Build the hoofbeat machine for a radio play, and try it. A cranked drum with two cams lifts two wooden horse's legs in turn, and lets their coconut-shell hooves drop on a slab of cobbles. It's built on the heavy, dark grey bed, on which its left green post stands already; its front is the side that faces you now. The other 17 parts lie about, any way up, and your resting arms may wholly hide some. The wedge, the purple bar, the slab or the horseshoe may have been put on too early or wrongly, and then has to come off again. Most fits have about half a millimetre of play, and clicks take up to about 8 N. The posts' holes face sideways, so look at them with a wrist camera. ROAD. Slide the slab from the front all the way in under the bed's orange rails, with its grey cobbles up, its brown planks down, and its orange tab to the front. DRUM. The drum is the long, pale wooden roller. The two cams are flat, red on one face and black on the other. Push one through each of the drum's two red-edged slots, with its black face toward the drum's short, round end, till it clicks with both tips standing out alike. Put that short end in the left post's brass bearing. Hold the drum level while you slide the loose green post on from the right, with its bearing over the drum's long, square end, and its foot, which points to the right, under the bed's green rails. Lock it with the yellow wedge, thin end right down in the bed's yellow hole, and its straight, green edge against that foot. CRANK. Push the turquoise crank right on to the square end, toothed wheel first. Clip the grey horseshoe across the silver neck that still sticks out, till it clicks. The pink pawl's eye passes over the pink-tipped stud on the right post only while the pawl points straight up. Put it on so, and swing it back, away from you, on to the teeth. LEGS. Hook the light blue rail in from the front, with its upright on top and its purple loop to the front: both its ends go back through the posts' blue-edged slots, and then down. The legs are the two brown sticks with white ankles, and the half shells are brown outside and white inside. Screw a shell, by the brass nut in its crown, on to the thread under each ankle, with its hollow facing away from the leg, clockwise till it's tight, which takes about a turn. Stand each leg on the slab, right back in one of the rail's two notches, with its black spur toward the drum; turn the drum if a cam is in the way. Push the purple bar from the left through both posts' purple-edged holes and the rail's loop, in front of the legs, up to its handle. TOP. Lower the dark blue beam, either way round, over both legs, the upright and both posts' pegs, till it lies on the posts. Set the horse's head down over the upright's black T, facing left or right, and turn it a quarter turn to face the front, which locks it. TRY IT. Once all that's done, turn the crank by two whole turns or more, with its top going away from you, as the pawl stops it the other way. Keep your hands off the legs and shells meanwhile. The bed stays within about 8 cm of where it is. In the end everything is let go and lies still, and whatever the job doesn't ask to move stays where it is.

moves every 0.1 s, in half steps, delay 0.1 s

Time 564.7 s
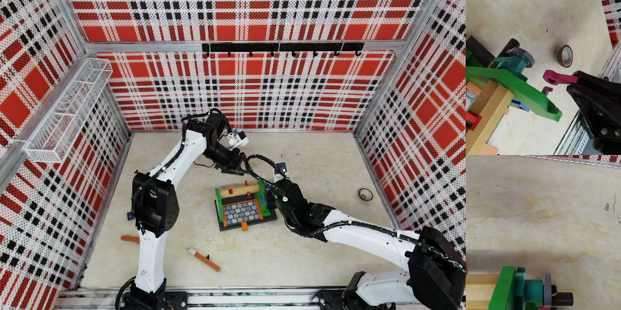C550 R533681368482551584598502519007 L511669373574565484554427458042

R493502496 L500506500
R498502496 L499504502
L499504502
hold
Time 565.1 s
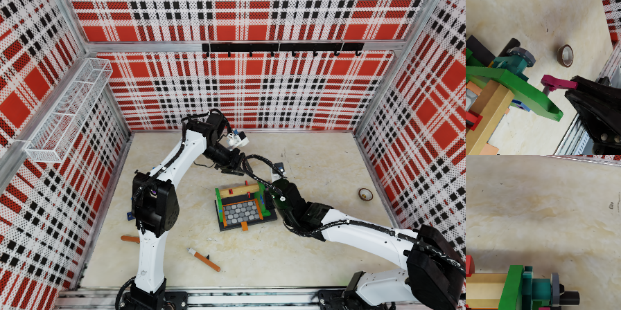C550 R532681368482552584598502520007 L511669373574565484555427459042

hold
hold
hold
hold
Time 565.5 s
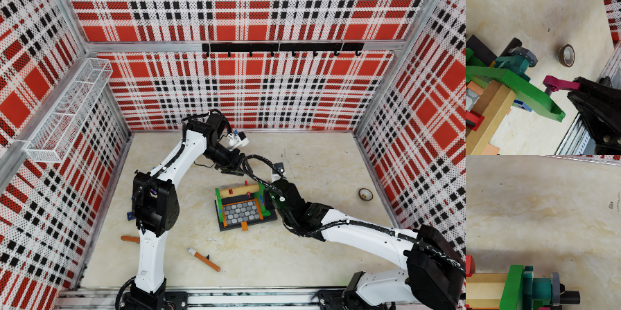C550 R532681368482551584598502519007 L511670374574565484555427459042

hold
R498500499
R494500499
R492500498
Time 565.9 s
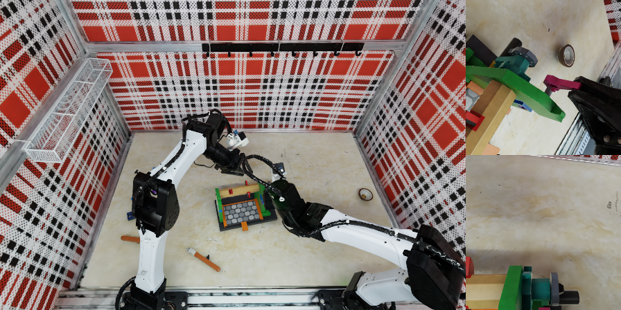C550 R532681368483551584598503518007 L511670374574565484555427459042

R491500499
R496500500
hold
hold
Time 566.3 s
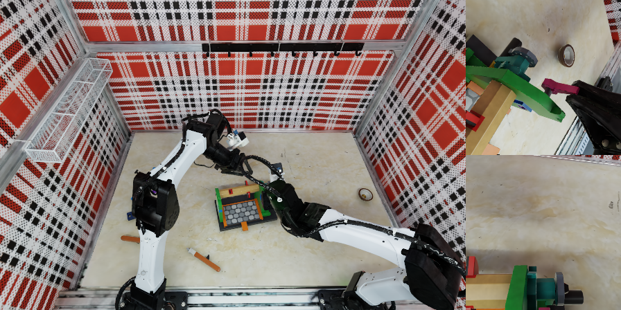C550 R530681368483551584598502518007 L511670374574565484555427459042

hold
R494500499
R491500499
R488500497
R486500496
R481500496
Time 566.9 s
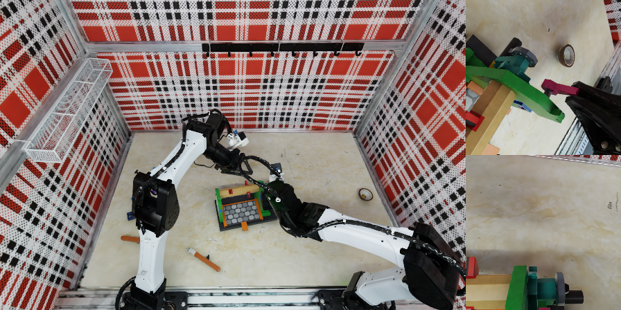C550 R530681367484551585598501517007 L511670374574565484555427459042

R479500497498496503493
R489500498
R496500500
hold
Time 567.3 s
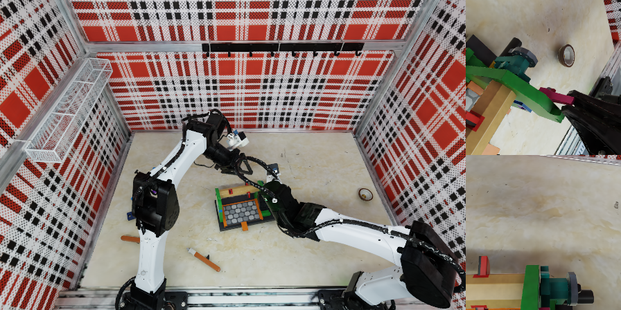C550 R528681367483551584598502518007 L511670374574565484555427459042

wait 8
R501500505487500499493
R507502511473502496493
R504502514460500493493
R503506511454500492493
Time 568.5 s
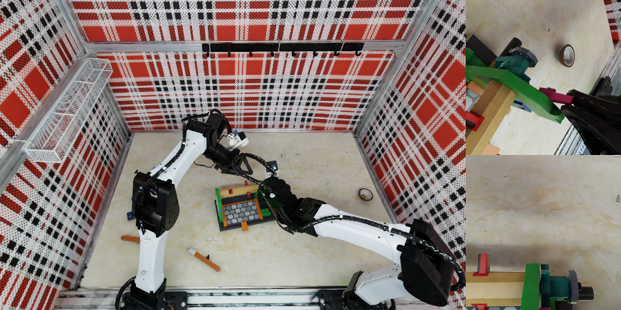C550 R527681368484561578598501519007 L511670374574565484555427459042

R501506510453500493493
R501508510453500493493
R504508509453502493493
R502508508454500492493
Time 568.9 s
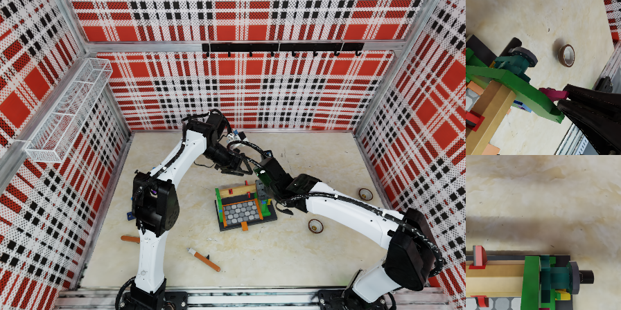C550 R527682368488578562598501518007 L511670374574565484555427459042

R502510508454500492493
R503510506454500492493
R503512506454500492493
R503512506454500492493
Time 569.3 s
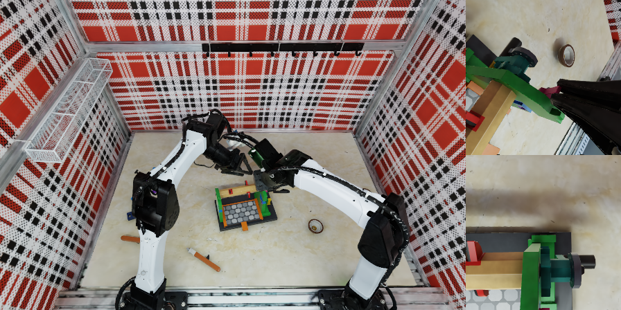C550 R527683369492591540599501517007 L511670374574565484555427459042

R504512505458500492493
R503510502462498494493
R504508500477498496493
R504506500488496497493
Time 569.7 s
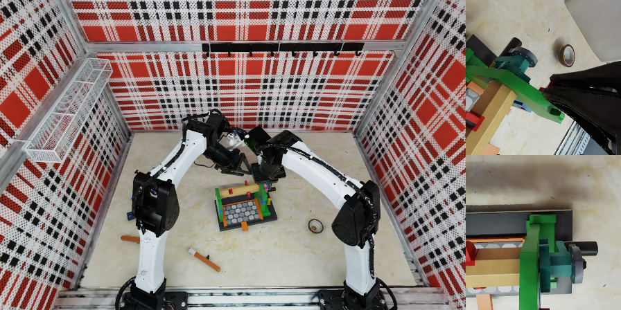C550 R527684370497598519599500515007 L511670374574565484555427459042

R505504499
R504504500
R504504500
R504504500
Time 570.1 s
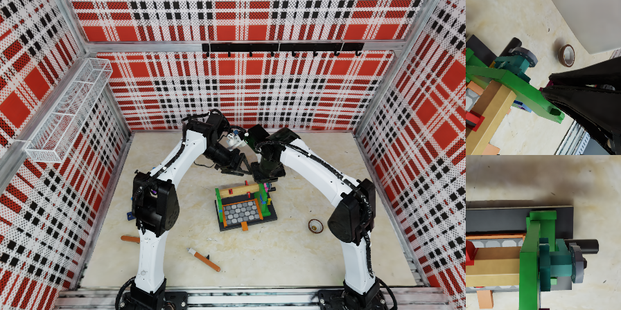C550 R527684370497599516599501516007 L511670374574565484555427459042

R504504500
R504504500
R505504499
R505504499
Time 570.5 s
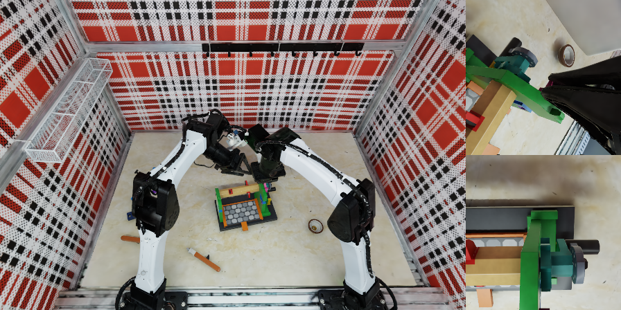C550 R527684370496599516599501517007 L511670374574565484555427459042

R505504499
R505504499
R504502500
R505504499
R504504498
R502504497
R502504497
R501502498
R501502498
R502502497
R501502498
R501502498
R501502498
hold
R501502498500500500514
R501502498500500500507
R501502498500500500505
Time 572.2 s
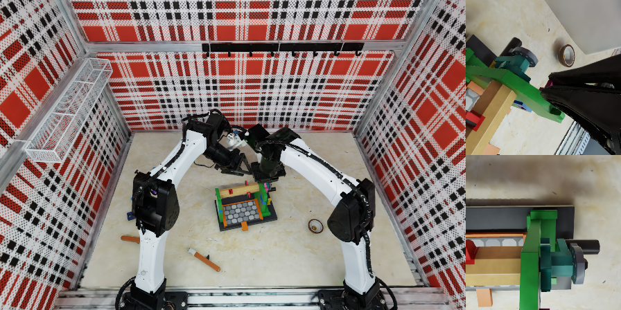C550 R527684370496599515599501517012 L511670374574565484555427459042

hold
hold
hold
hold
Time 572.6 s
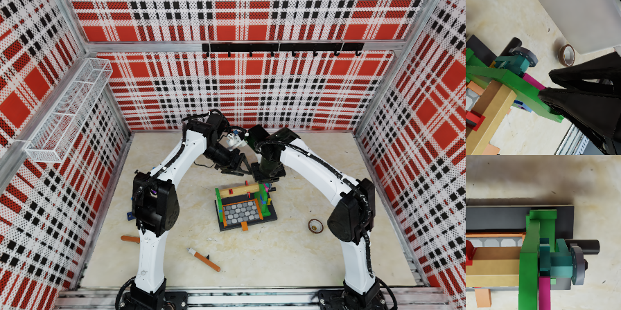C550 R527685370497599515599501517014 L511670374574565484555427459042

R502474489498500499500
R505452480497500498500
R501436482
R499432490502500501500
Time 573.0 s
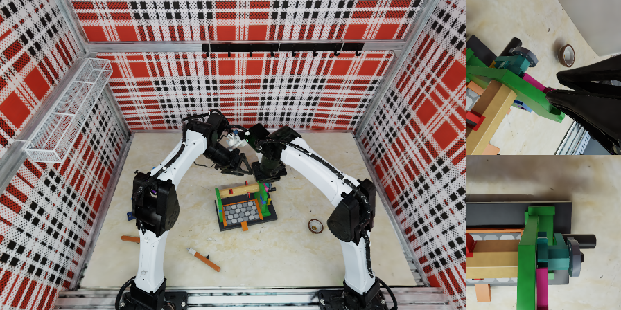C550 R528681369497599515599501517014 L511670374574565484555427459042

R501460491
R504486486
R501500487493500496500
R499502490
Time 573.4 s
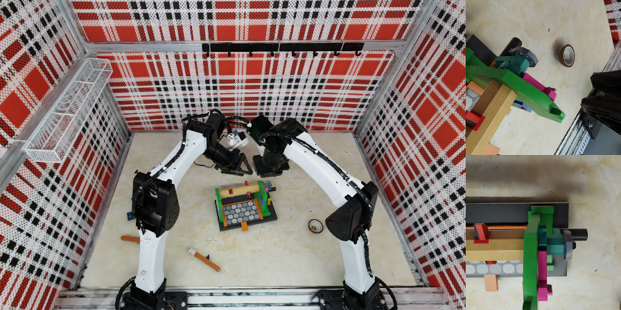C550 R528674369496599516599501517014 L511670374574565484555427459042

R497498494
R496494495
R495494497
R495498497
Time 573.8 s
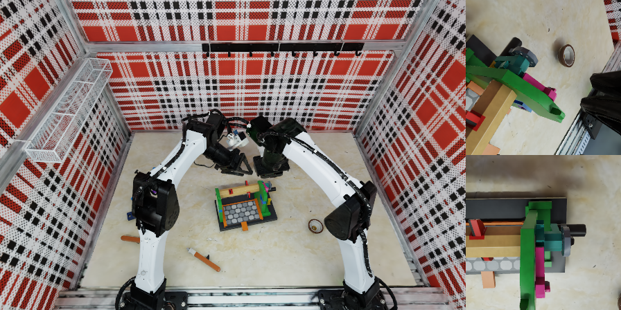C550 R528675368497599515599500517014 L511670374574565484555427459042

R495500497
hold
hold
hold
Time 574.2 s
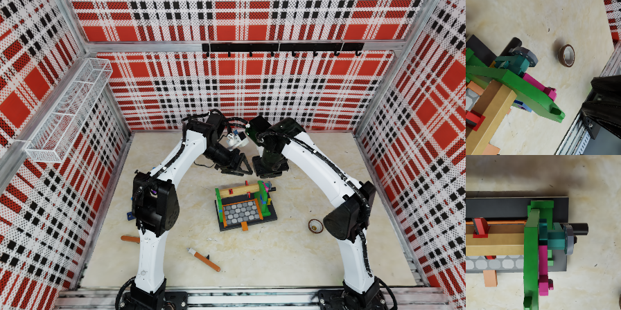C550 R528674368497599515599500517014 L511670374574565484555427459042

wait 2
L464512509496484514500
L431524520493466528500
L382538528487444546500
L344542536485426558500
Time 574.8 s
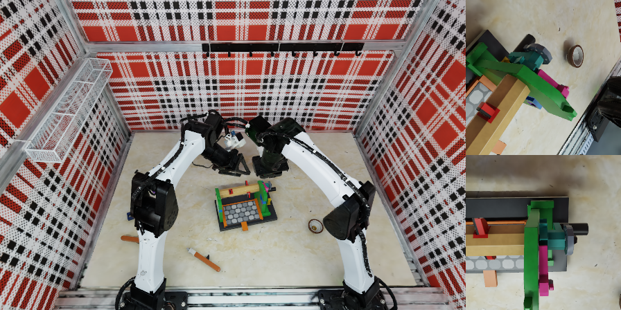C550 R528674368497599515599500517014 L506672375570570487563431464042

L325544541487414562500
L322546539489410563500
L322552535489408563500
L323550538491406559500
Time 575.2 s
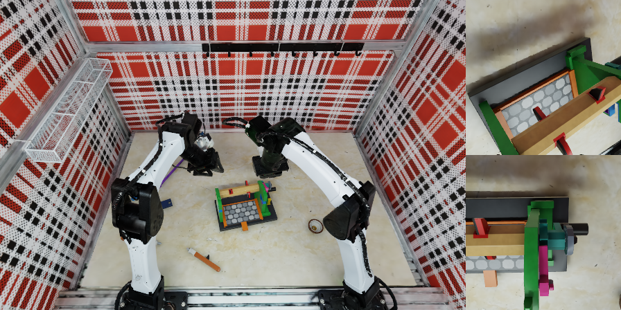C550 R528674368497599515599500517014 L481678381549587506587451499042

L320550538493404559500
L318546535499402557500
L316544534503400558500
L317540532506400557500
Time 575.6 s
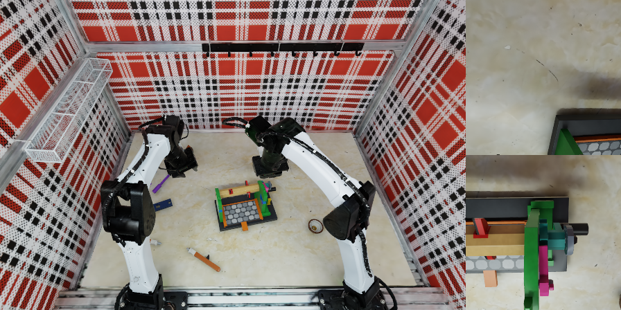C550 R528674368497599515599500517014 L451686386514597517587479546042

L317534532512400555500
L315538531513400556500
L330548526511408553500
L344554520507418548500
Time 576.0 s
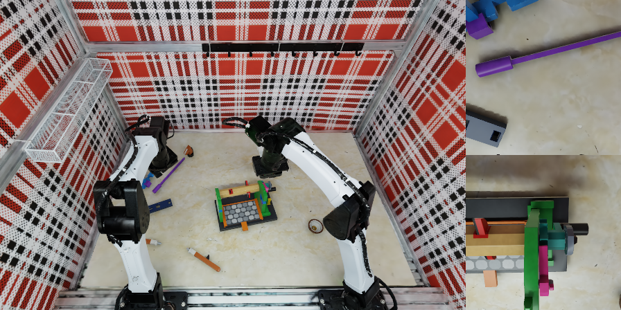C550 R528674368497599515599500517014 L428688391486596523565492576042

L378552514506436538500
L404542513507452532500
L431538511506470522500
L449544507501482514500
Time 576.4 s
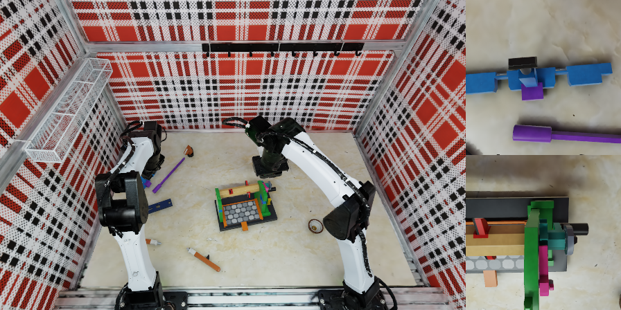C550 R528674368497599515599500517014 L412695393466592518542498591042

L465540500498488511500
L474536494495492509500
L479528488495492509500
L480526486493492508500
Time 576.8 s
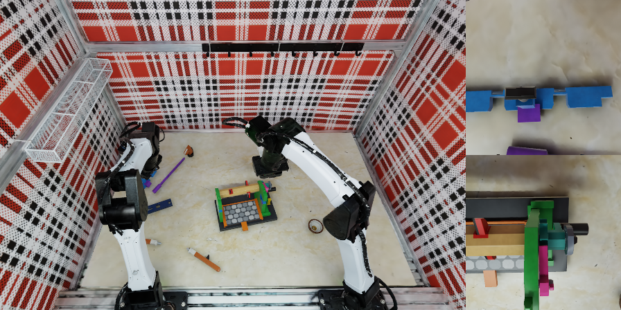C550 R528674368497599515599500517014 L409697395463591519539496592042

L480526486493492508500
L481526484493492508500
L485522486493494508500
L489516491495496504500
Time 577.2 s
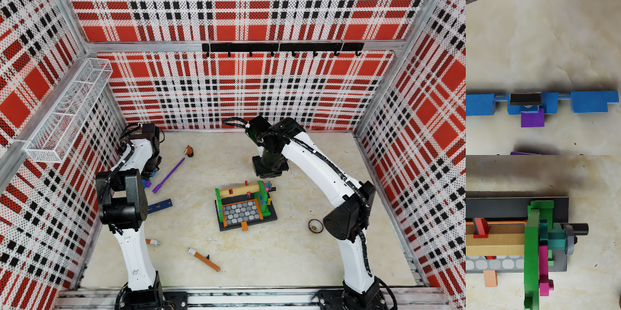C550 R528674368497599515599500517014 L408699394462591517537498593042

L492504498
hold
hold
hold
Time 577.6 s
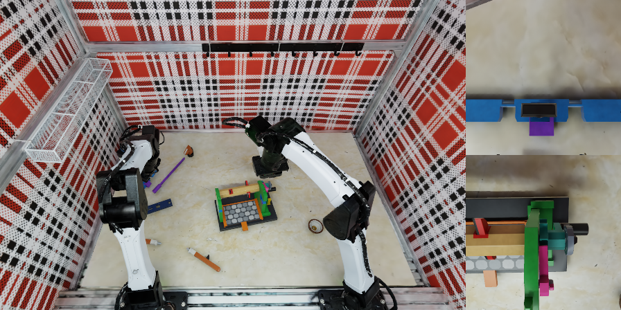C550 R528674368497599515599500517014 L406700393460590515536500593042

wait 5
L496516507
L490534513503502499500
L484550516
L479560513
L480552514
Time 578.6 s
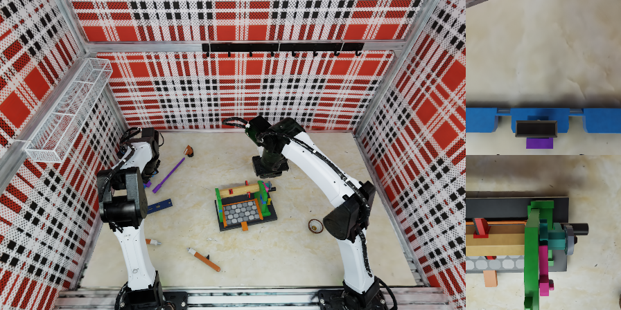C550 R528674368497599515599500517014 L405704394459590515535500594042

L485542514
L488534512
L490532508501504498500
L494524506499502497488
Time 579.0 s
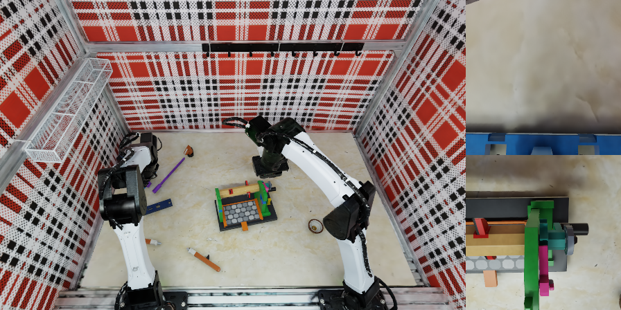C550 R528674368497599515599500517014 L402711395459590515534500594042

L499516506499502497489
L501508505499504497494
L503504506
L503502506
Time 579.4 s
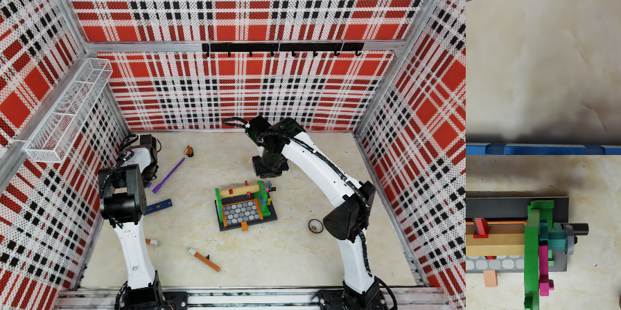C550 R528674368497599515599500517014 L401713395459590514534501594031

L503502506
L504502505
L504502505
L502502504
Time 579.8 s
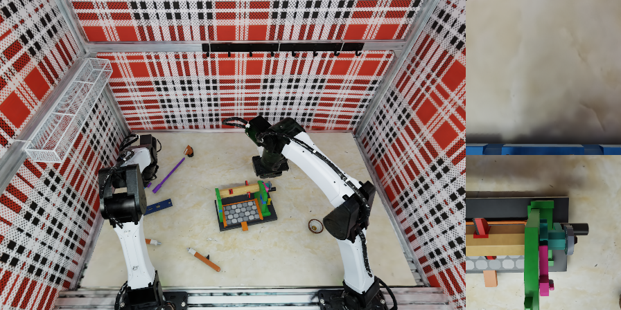C550 R528674368497599515599500517014 L401713395460590515535501594031

hold
hold
hold
hold
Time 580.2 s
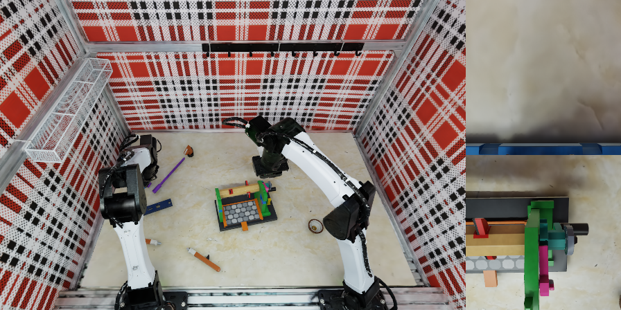C550 R528674368497599515599500517014 L401714395460591515536500593031

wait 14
L499498502500500500468
L499498502500500500468
L500500500500500500489
L499500497500500500489
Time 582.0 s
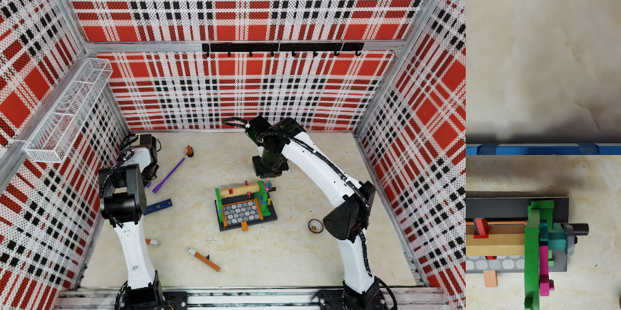C550 R528674368497599515599500517014 L401714396460590516536500593012

L499500497500500500489
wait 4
R529502503502494501500 L501478494497500501490
R554502506505488503500 L503458490
R595502500505478503500 L511442481497502501490
R624488503510474506500 L519426476499506502490
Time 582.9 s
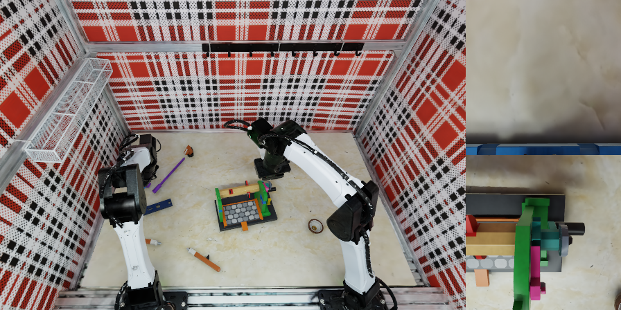C550 R532677368498599513598499520014 L401713395460591514536502593012

R623482500512474507500 L533410455502512504490
R610486497512472507500 L543404435504516505490
R580496494507478504500 L560402401499520506490
R560504489502484504500 L570404384498524508490
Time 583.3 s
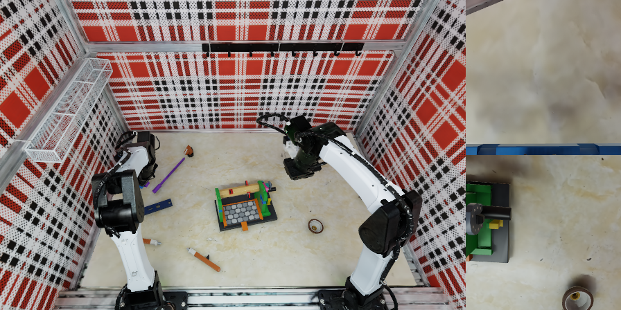C550 R554675368495598517597500526014 L405702388460590517539500592012

R529506489501488503500 L575406372495526509490
R513502489501492503500 L572408366494526510490
R501498491501494503500 L571410367493526512490
R501498491 L571418363492524514490
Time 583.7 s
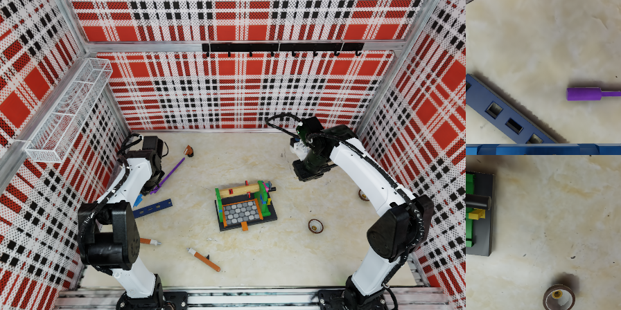C550 R559676368494598517595500531014 L418686371462589525552498586012

R502498489 L575426363492524514490
R502498489 L576432362494522515490
R502498492 L582442372495522516490
R502498497 L585450378497520517490
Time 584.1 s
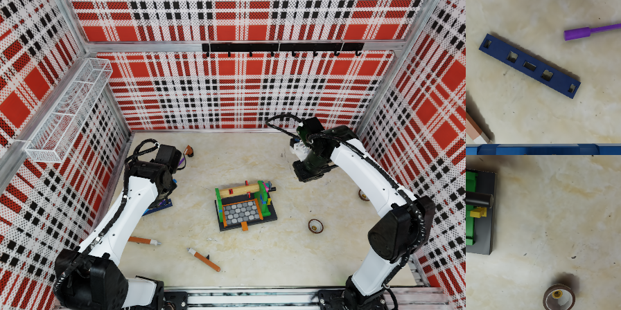C550 R559676367494598517595501532014 L435672354465587534567498574012

L597466397502522517490
L609470417508522514490
L623484449516524509490
L631498475519524507490
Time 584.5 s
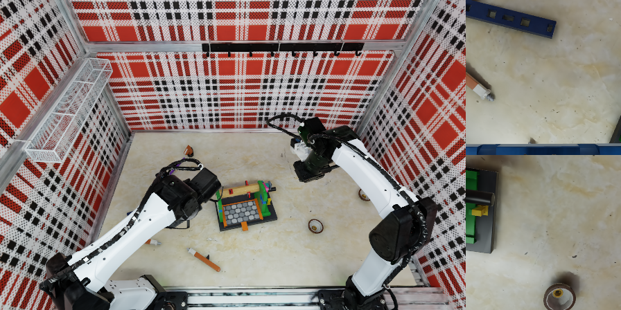C550 R559676367493598517595501532014 L461668338471585543584501555012

L635522498519526507490
L643534517521530503490
L648542533522530499490
L650546544523532497490
